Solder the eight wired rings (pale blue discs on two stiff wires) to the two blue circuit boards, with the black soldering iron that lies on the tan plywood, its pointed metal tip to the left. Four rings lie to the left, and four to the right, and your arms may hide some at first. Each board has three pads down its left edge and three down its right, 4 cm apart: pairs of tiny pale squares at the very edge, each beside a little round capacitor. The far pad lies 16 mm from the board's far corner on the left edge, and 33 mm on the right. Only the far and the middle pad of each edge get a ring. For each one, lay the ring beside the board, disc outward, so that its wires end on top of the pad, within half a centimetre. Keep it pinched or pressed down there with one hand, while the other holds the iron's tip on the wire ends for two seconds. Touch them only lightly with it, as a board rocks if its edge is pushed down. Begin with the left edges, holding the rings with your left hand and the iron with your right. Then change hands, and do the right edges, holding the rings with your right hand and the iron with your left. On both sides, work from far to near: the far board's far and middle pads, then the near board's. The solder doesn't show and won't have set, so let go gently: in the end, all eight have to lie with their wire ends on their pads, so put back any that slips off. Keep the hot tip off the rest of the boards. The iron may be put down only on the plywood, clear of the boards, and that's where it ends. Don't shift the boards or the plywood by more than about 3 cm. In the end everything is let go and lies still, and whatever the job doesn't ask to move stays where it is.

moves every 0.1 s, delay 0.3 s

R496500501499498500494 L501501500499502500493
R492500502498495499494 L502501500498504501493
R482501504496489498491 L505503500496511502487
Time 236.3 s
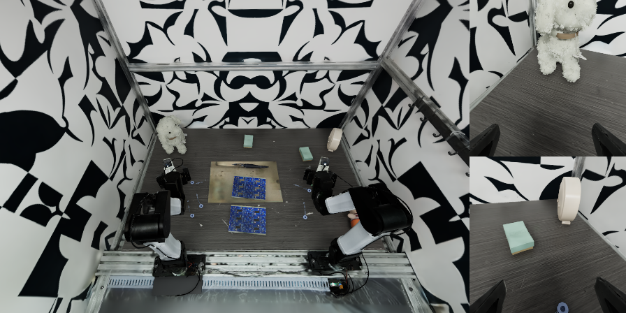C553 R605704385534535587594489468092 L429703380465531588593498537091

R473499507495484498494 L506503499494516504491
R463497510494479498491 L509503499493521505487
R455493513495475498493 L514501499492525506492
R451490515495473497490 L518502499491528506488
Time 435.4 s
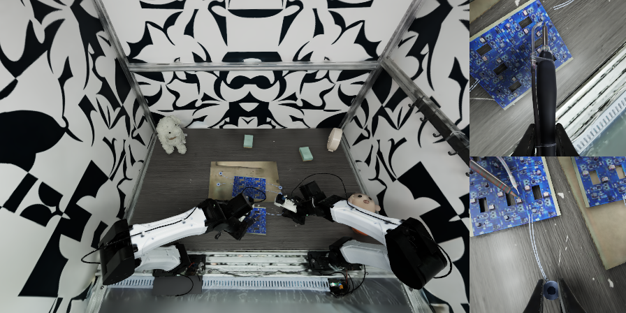C553 R557718329449585514529502596016 L510700307538592509574476438018

R498511503
R498510503
R498509503
R499508502
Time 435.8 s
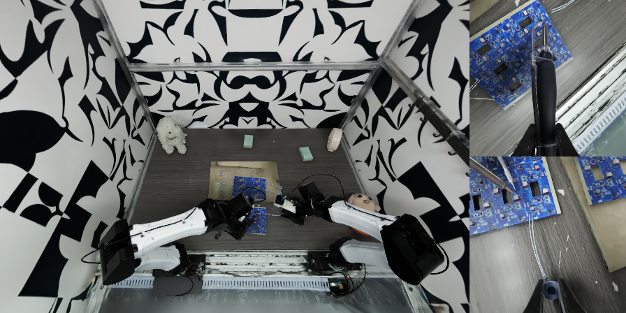C553 R557720329449585514529502596016 L510700307538592509574476438018

R499507502
R499507501
R499507501
R499506501
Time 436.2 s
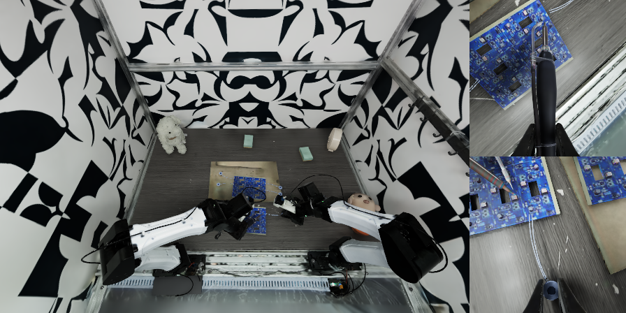C553 R557721330449585515529501596016 L510700307538592509574476438018

R499502502
R499500502
hold
hold
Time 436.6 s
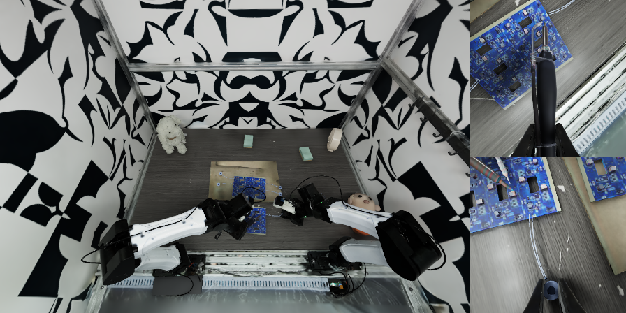C553 R557723330449585515530501595016 L510700307538592509574476438018

hold
hold
L501500501
R500501499 L503500502
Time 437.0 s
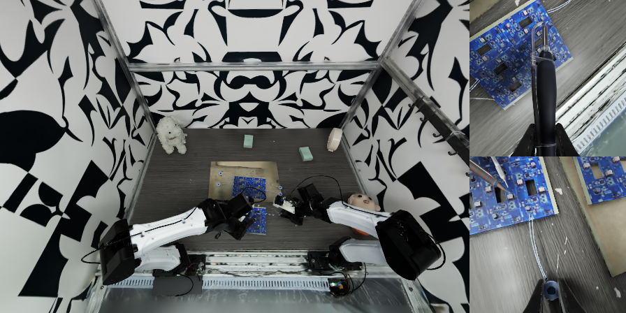C553 R557722330449584516530500595016 L510700307538592509574476438018

R499502499 L508500505
R499502499 L511500507
R499502499 L510499506
R500503501 L510499506
R499504501 L510499506
R499505501 L509502506
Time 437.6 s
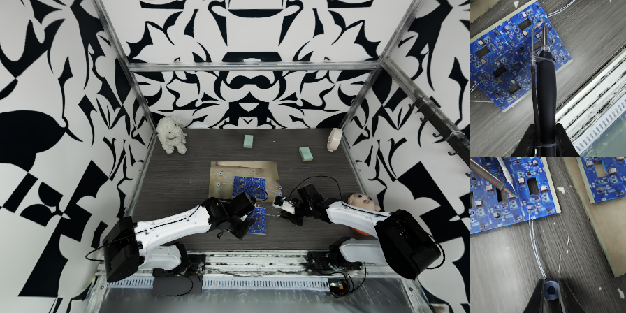C553 R557723330449585515530501596016 L512700308536593509575476438018

R499504502 L507504505
R499502502 L505506504
R500503501 L504508503
R500502501 L502509502
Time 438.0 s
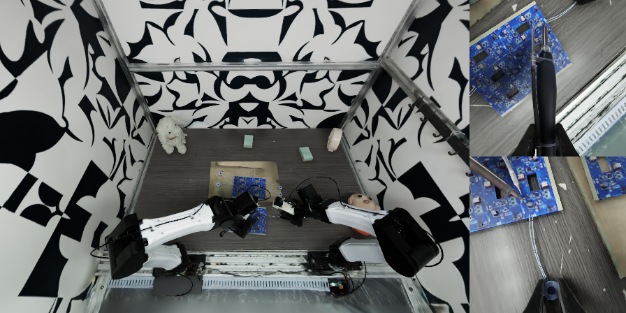C553 R557724330449585515530501596016 L514701309536593508575477438018

L500511501
L498510500
L498509500
L498508500
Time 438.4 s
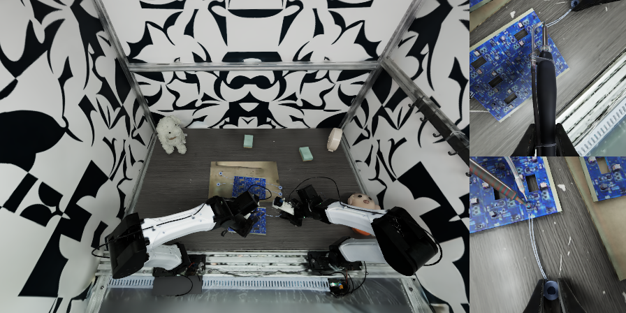C553 R556725330449584516530500596016 L515701310538592510574476438018

L498508500
L498508500
L498507500
L499504501
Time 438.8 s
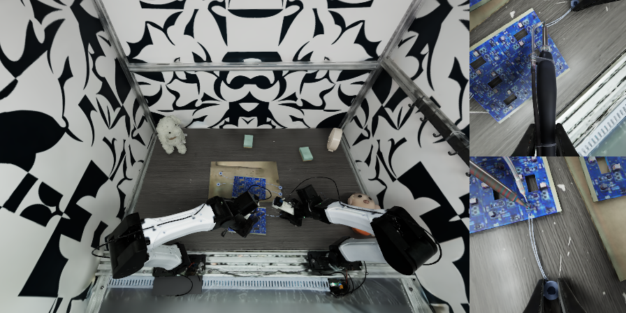C553 R556725330449584516530500596016 L515702310538592510574476438018

hold
hold
hold
hold
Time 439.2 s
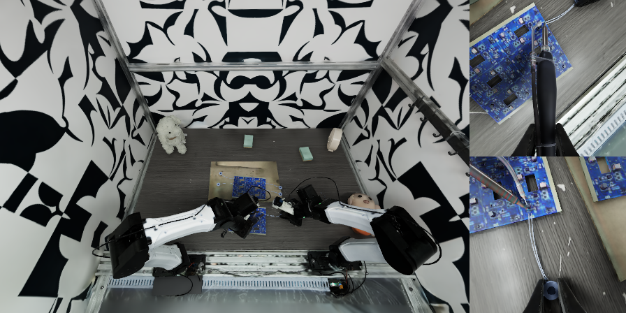C553 R556725330449584516530500596016 L515703310538592509575476438018

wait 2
L500501499
hold
L501504498
L501506498
L501506498
L502504498
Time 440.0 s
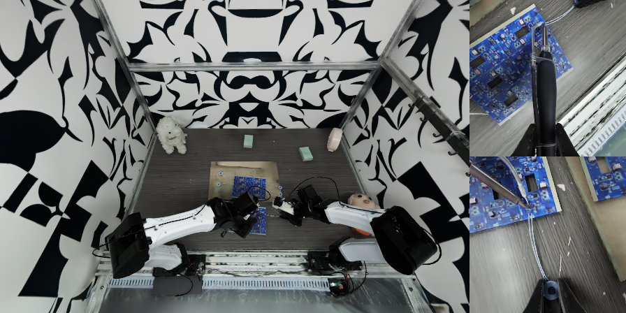C553 R556725330449584515530500596016 L515704310538592510574476437018

L503501499
L503499499
L502499499
L502499498
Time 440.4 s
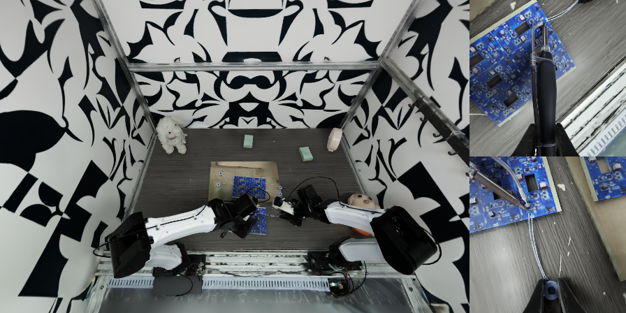C553 R556725330449584515530501596016 L514705310537592509574476438018

L502500498
L502499499
L501500499
hold
hold
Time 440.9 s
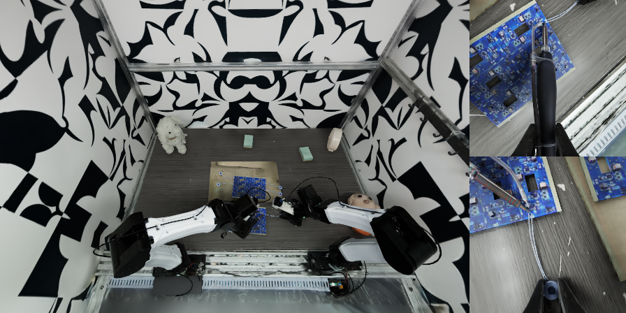C553 R556725330449584515530501596016 L515705310537592510575476438018

L501500499
L502500499
hold
hold
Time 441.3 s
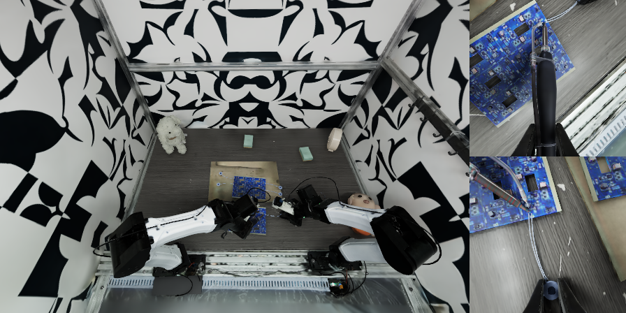C553 R556725330449584515530501595016 L515705310537592510575476438018

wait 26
L498498500
L496497500
L496497500
L496497500
L496492499
L497488499
L497478499
L497468500
L496472502
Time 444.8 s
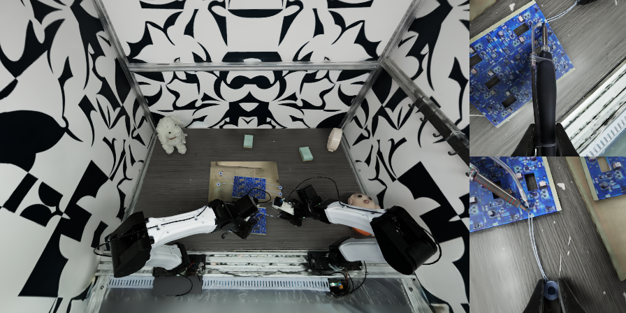C553 R556725330449585515530500595016 L515706310537592510575477438017

L493483503502497501490
L489495502501497504490
L488499503501497504490
L490499504501497504490
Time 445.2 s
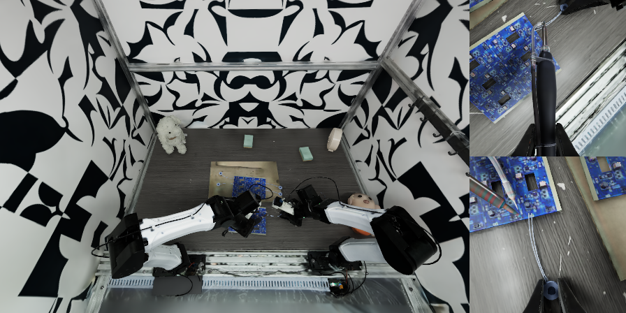C553 R556725330449585515530500595016 L517698309541591508572473436017

L492498505502497503490
L493497505502497502490
L496497505502497501490
L497497505502497500490
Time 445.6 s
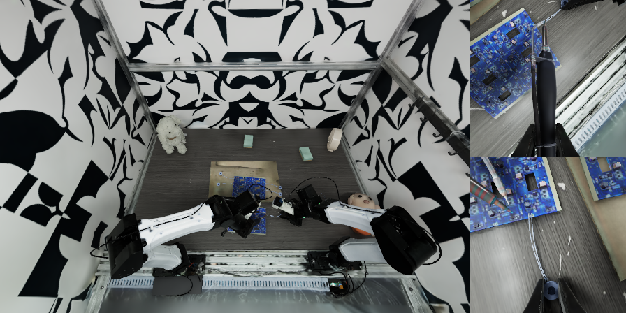C553 R556725330449585515530500595016 L516698308539592506572473437017

L499498504502498500490
L499499503
hold
hold
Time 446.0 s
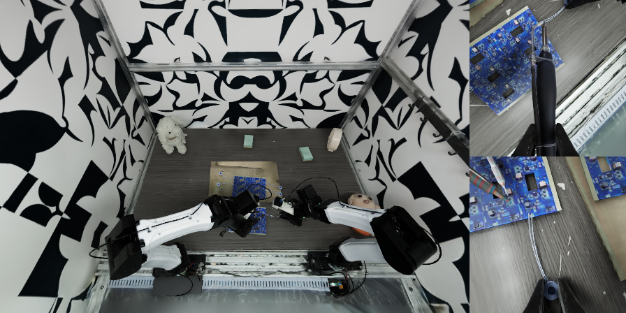C553 R556725330449585515530500595016 L515698308538592508573475437017

hold
hold
hold
R500500500500500500514
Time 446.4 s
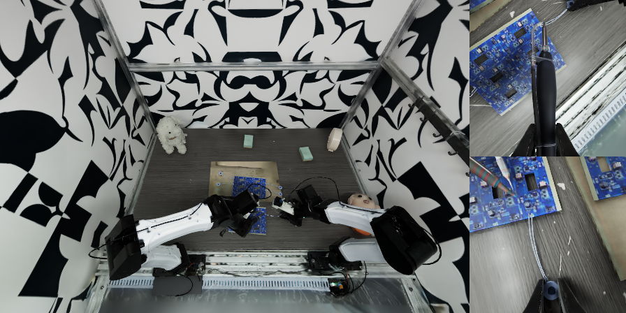C553 R556725330449585515530500595016 L515697309538592509574476437017

R500500500500500500513
R500500500500500500508
hold
hold
hold
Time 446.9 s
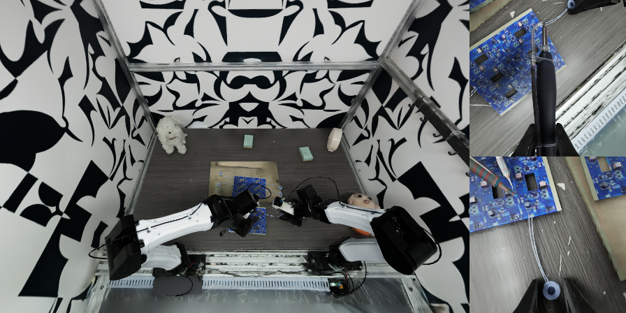C553 R556725330449585515530500595029 L515697309538592509574476437017

L499499498
L498499495
R500498500 L493498489
R500496500 L488498482
R500488500 L484501476
R500480500 L480506473498500504490
R500472503501502501500 L481513477498499506490
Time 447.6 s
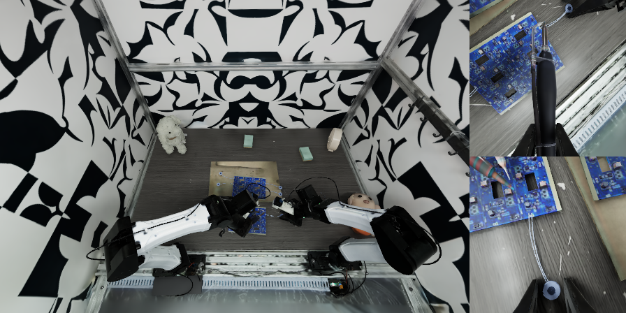C553 R556725330449585515530501595029 L514695308540591510574474438017

R500468505501503501500 L484517482498499506490
R507476505500509500500 L489520488498499506490
R514484504499514500500 L492521491498499505490
R522492505499521499505 L495520493499499504490
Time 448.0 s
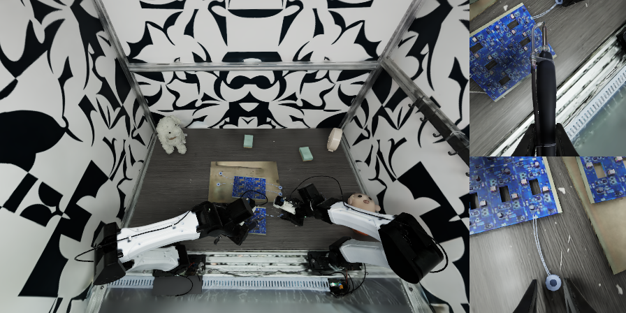C553 R557720330449584516530500595029 L512693301542590510573473437017

R527497507499526499505 L497519494500500503490
R531502506498529498500 L499516495
R532504507498530498500 L500513497
R533503509499531498500 L500511498
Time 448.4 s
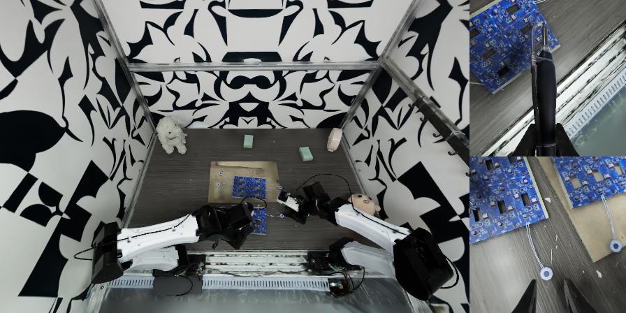C553 R559714331449583523541500591031 L510696299539592509574474438017

R533502510499531499500 L500509499
R533501510500532499500 L499509498
R533501509500532499500 L498510498
R533501509500532499500 L498510498
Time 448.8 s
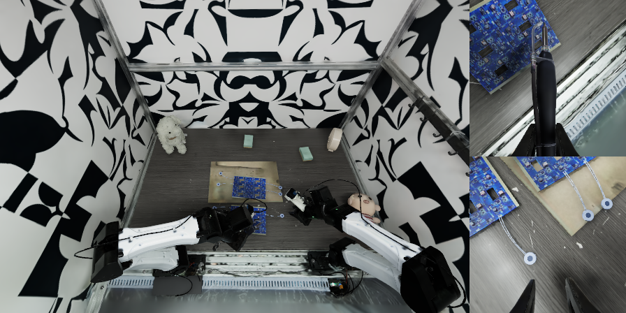C553 R568715333459584536567501574033 L510698298539591509574474438017

R535502509500532499500 L498508499
R535502509500532498500 L499505500
R535501509500532498500 L500503500
R535500509501532498500 L500503500
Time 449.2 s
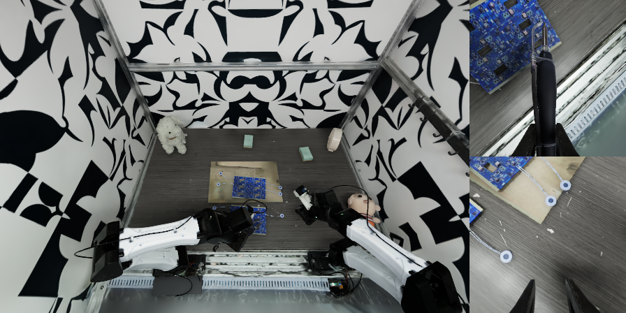C553 R574715335468584545583502555033 L510699298539592509574475438017

R536500509501533499500 L499502499
R536499509502533499500
R537499508502533498500
R537499508502533498500
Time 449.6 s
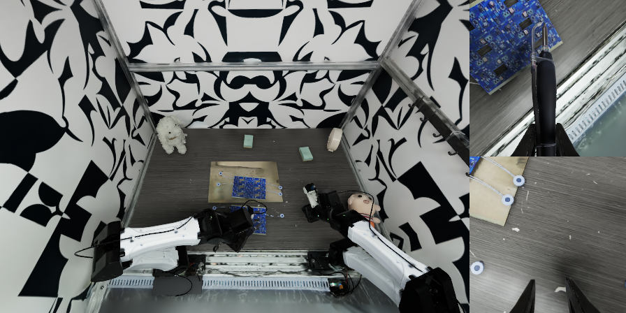C553 R582715338482585550596503529033 L510700298538592509574475438017

R537499508502533498500
R537497509502533498500
R536496509503533497500
R536494512504533497500
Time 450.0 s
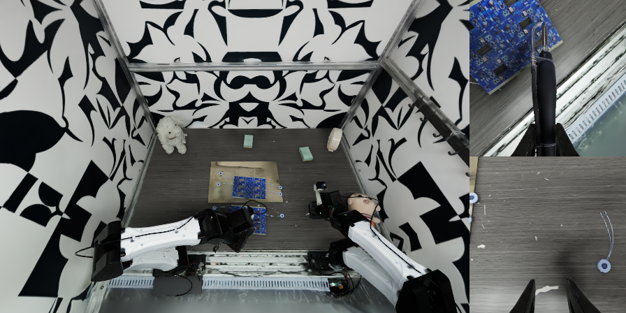C553 R591716341497584553600503500033 L510700298538592509574475438017

R534491514506531497500
R527487515507524497500
R523488516509521497500
R520490516509518497500
